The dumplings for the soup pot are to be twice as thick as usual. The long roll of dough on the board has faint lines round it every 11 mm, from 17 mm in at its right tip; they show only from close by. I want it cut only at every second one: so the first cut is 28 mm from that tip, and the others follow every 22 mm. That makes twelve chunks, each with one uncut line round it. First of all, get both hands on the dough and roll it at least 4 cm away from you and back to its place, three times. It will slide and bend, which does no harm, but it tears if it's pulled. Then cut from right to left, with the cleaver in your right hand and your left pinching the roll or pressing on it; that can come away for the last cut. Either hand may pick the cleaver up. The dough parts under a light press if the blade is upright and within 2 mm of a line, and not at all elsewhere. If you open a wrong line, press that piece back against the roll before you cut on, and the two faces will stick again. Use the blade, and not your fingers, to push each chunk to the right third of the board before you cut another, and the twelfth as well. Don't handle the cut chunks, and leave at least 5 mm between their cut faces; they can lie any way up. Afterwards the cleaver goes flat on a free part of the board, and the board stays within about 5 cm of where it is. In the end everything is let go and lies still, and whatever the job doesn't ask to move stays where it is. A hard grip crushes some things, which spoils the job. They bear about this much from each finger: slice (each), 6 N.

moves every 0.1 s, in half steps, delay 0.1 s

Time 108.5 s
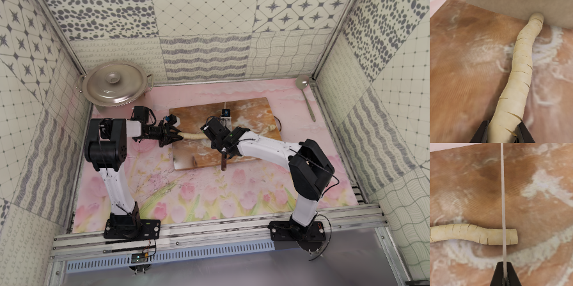C559 R514708382503575566600498498003 L470725394585548522528494404026

R499506496
R500504496
R500504496
R500502496
R500502496
R502502496
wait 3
R504500499498492500498
R508500499498484500498
R516498500498468500498
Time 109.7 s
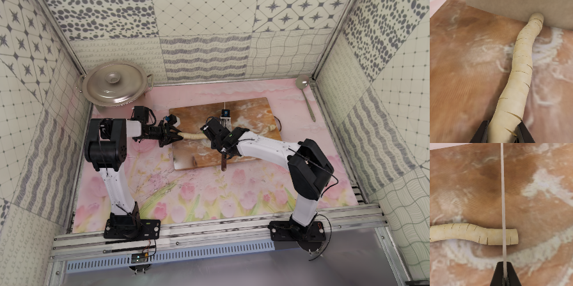C559 R514708383501576565600499499003 L470725394585548522528494404026

R522496501500456498498
R528496501500446496498
R530496504501442494498
R535496506501440490498
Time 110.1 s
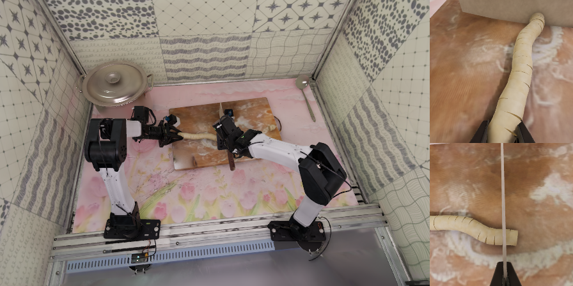C559 R517708383483576563598504521003 L470725394585548522528494404026

R541496509503440488498
R552494516505442489498
R562494524508442487498
R574494537510448485498
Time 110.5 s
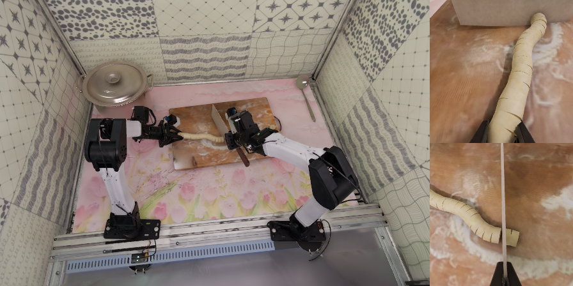C559 R522708384463577552587508549003 L470725394585548522528494404026

R585496547512454485498
R581496546512464485498
R580496554512474485498
R577496560512482483498
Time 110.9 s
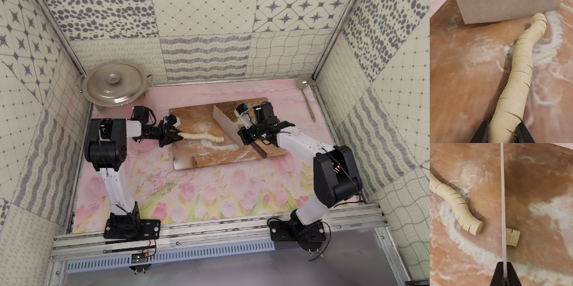C559 R532708389452576543575510566003 L470725394585548522528494404026

R588496571514488484498
R582494568517498480498
R590494573517510478498
R595496578517516478498
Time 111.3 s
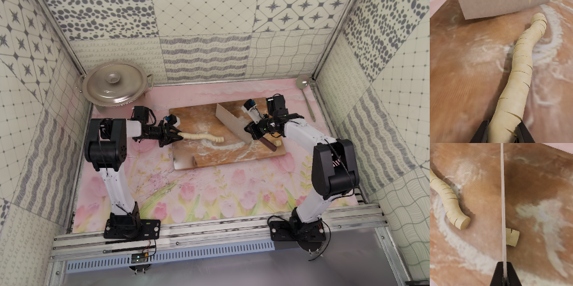C559 R539709394447575538570513570003 L470725394585548522528494404026

R601496583517522478498
R606494586517538478498
R607494584517550474498
R588494571518544472498
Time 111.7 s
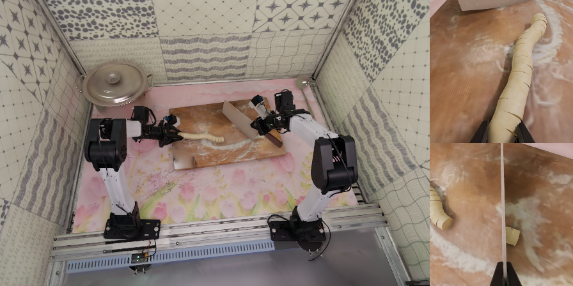C559 R546709399448575540574516565003 L470725394585548522528494404026

R583494567518554472498
R585494565516566472498
R585494563516576470498
R582496554514582469498
